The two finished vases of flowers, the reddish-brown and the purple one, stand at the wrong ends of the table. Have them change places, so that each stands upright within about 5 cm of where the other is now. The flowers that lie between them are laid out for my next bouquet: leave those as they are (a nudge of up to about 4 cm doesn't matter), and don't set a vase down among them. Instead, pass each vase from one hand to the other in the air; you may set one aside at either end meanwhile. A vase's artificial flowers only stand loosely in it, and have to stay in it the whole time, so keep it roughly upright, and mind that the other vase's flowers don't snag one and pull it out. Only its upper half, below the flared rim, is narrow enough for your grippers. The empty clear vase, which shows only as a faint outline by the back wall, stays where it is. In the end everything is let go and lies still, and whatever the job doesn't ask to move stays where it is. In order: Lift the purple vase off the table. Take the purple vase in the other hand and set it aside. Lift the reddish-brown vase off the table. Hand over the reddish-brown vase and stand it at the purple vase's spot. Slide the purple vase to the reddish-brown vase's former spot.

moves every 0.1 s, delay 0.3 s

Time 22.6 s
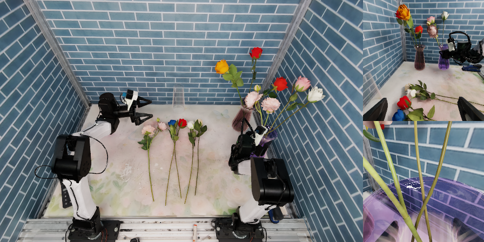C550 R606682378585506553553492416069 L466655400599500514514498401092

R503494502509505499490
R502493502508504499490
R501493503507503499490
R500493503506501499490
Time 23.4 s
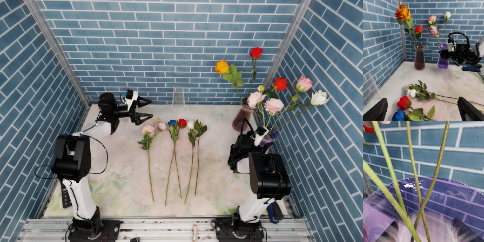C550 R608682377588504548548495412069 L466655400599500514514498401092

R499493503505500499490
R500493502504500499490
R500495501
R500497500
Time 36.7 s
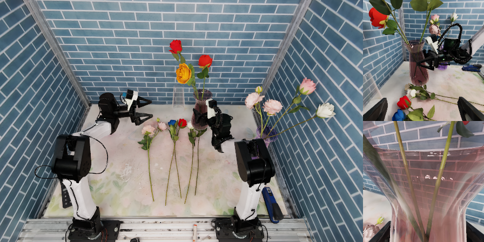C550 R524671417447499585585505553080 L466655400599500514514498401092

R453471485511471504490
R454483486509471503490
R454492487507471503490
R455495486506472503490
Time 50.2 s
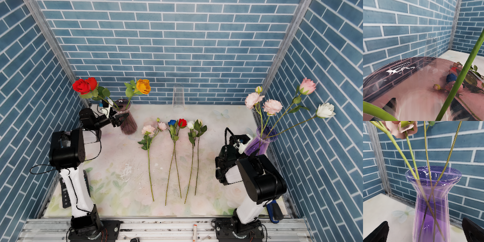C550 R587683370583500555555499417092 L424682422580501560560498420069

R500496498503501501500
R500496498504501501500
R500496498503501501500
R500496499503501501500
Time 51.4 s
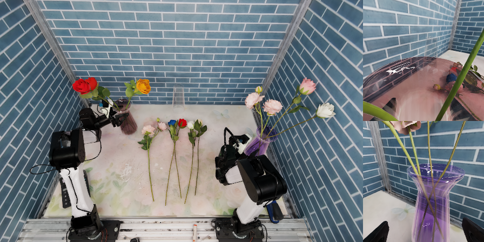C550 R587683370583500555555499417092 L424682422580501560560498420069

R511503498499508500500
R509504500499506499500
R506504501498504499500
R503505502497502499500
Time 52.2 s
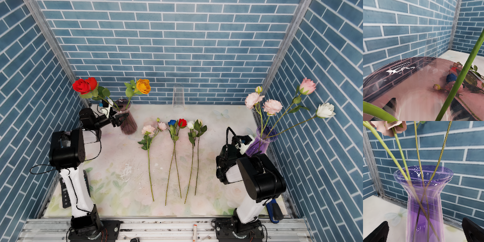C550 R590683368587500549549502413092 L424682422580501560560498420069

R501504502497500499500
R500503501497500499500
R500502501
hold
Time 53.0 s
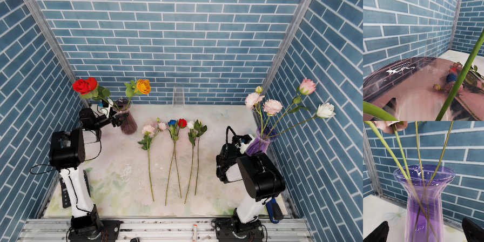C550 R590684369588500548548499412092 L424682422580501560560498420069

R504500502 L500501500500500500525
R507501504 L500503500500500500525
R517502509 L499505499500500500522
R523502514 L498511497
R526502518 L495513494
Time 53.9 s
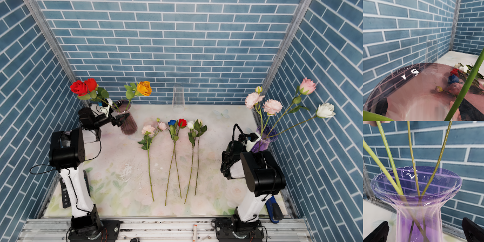C550 R602685373590500544544499410092 L422680422580499561561502420092

R506500512501496501500 L474508470497502499500
R501500508500496501500 L476502468498502500500
R499500505500497500500 L477497468499503500500
R498500503 L483496471499504500500
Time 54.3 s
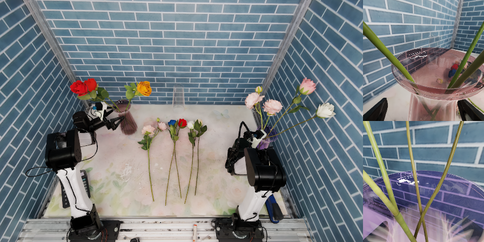C550 R607685376589500545545499411092 L414685418578500562562498422092

R498499502 L489498475500504500500
R498499502 L498502481499504500500
R498498501 L504503486498503499500
R499498501502499501460 L505502489498503499500
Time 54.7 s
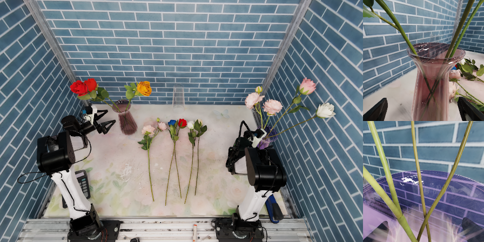C550 R607685377589501546546498411092 L405683411578500562562500422092

R499498501502499501460 L505501490498502499500
R499498500502499500460 L505502491497502499500
R500498499502500500460 L504502491497502499500
R500492500502500500460 L503502493497501499500
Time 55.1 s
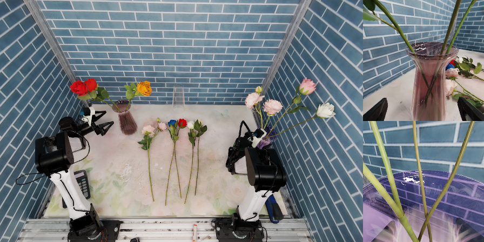C550 R606685377588501548548498412071 L405683410579500561561501421092

R499486500502500500460 L502502496
R498478509 L501503498
R497470518 L500502500
R495472531
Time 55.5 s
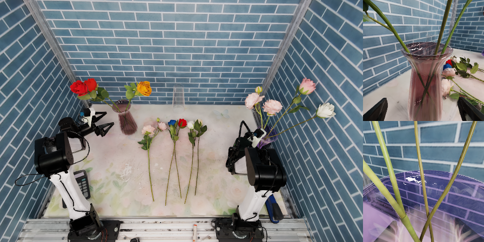C550 R606685377588501548548497412071 L406683408580500560560499420092

R494475538505500500490
R491480543509500500490
R490485544510500500490
R490484543511501500490
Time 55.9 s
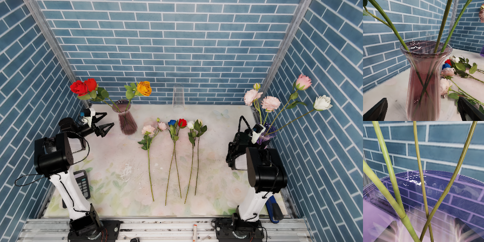C550 R606684384588505548548491413071 L406684408580501560560497420092

R491484541509501500490
R491483541508501500490
R490482541507501500490
R490478541507501500490
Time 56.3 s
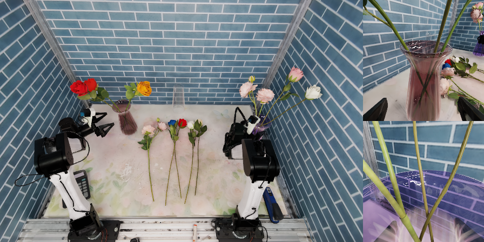C550 R604685399587503549549494413071 L406684408580501560560497420092

R489475541506501500490
R489474539506501500490
R490474536507501500490
R492474527508501500490
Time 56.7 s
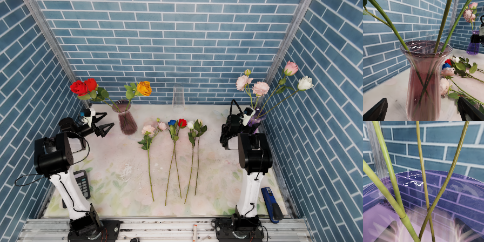C550 R602685412587504549549493413071 L406684408580501560560497420092

R494479520509502500490
R495483515509502500490
R496486513509502500490
R495488511508501500490
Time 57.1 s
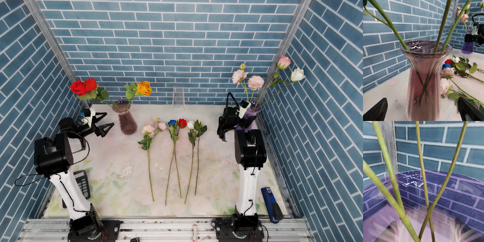C550 R600685422587504549549492413071 L406684408580501560560497420092

R495490509507501500490
R495490507506500500490
R494493506506500500490
R494496505505500500490
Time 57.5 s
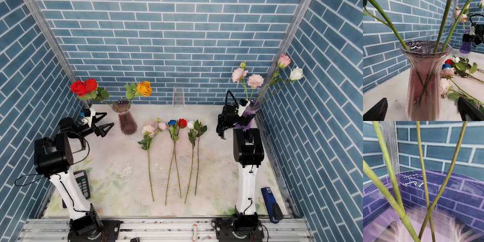C550 R600685425588503548548494412071 L406684408580501560560498420092

R494499505505500500490
R495500504504499500490
R495499504503499500490
R495499504
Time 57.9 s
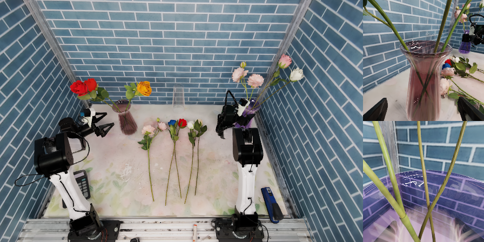C550 R600685425588502547547496412071 L406684408580501560560498420092

R495499504
R494499504
R494499504
R495499504
R495499503
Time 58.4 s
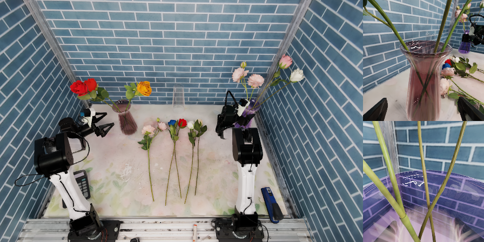C550 R600685425588501547547497412071 L406684408580501560560498420092

R496499502
R497499501
R498499501
hold
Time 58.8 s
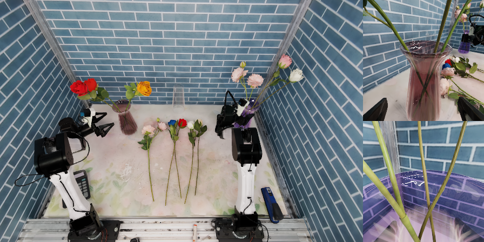C550 R599685426588501547547498412071 L406683408580501560560498420092

R499501501501500500523
R500503501501500500523
R499505500501500500521
R500509497
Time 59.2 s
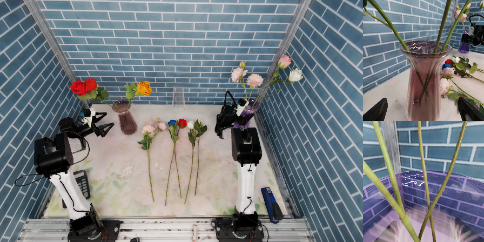C550 R599685426588501547547498412071 L406683408580501560560498420092

R499511494497501500500
R497511491496502500500
R489511486496502500500
R482511480495503500500
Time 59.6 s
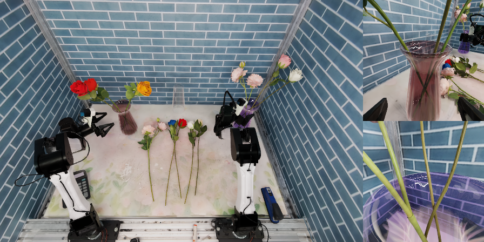C550 R596684427587499549549503413092 L406683408580501560560498420092

R476509476495503499500
R476503475496503499500
R485496478498504499500
R493490479499505499500
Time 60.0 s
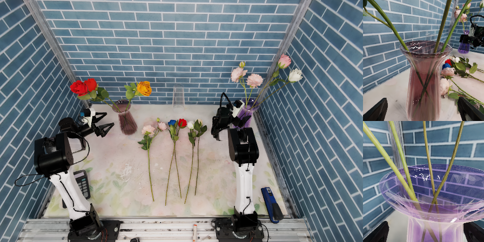C550 R588689425586500551551500414092 L406683408580501560560498420092

R497487479499506499500
R498487479499506499500
R499488481498505499500
R498489483498504499500
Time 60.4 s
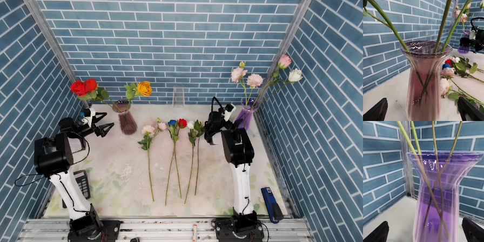C550 R581690422585500552552501415092 L406683408580501560560498420092

R501490485497504499500
R503490485497505499500
R503491485497505499500
R502492484496505499500
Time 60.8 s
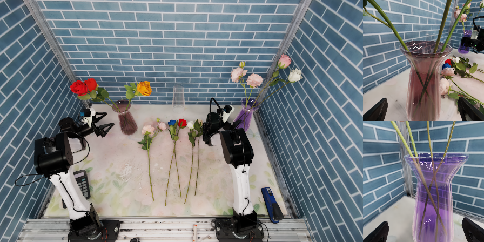C550 R578689420586500552552502414092 L406683408580501560560498420092

R501492485496504499500
R504492486497504499500
R506492488497504499500
R508493489497504499500
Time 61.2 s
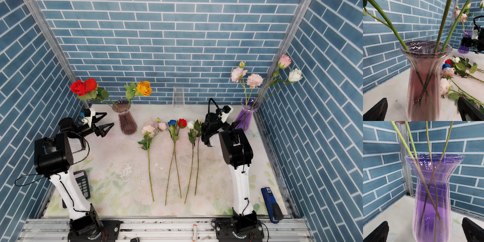C550 R576689419586500551551502414092 L406683408580501560560498420092

R508493489497504499500
R508493489497504499500
R508493489497504499500
R508493491497504499500
R506496495497503499500
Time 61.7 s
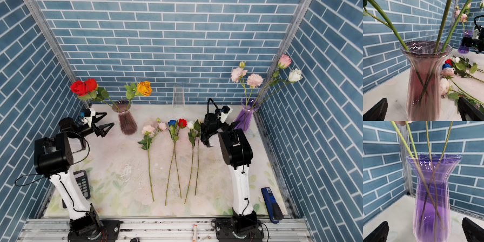C550 R576688418586500551551501414092 L406683408580501560560498420092

R503501497497501499500
R501504499497500499500
R501504500
hold
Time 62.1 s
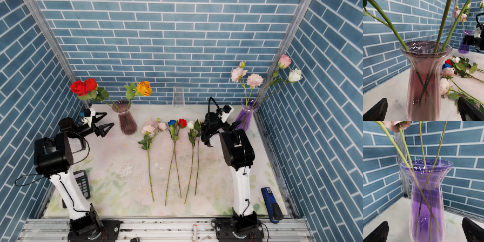C550 R577686416587500549549501413092 L406683408580501560560498420092

hold
hold
hold
hold
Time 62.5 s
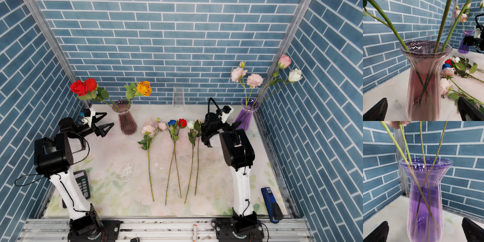C550 R577687415587500549549499413092 L406683408580501560560498420092

hold
hold
hold
hold
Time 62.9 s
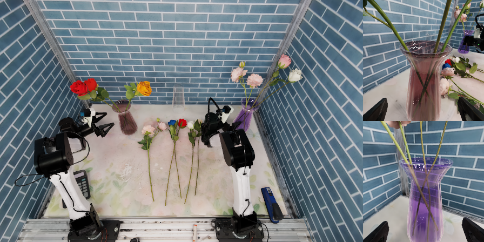C550 R577687415587500549549499413092 L406683408580501560560498420092

hold
hold
hold
hold
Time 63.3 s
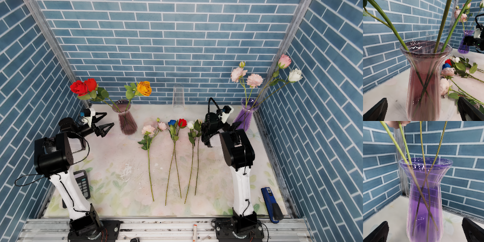C550 R577687415587500548548499413092 L406683408580501560560498420092

done
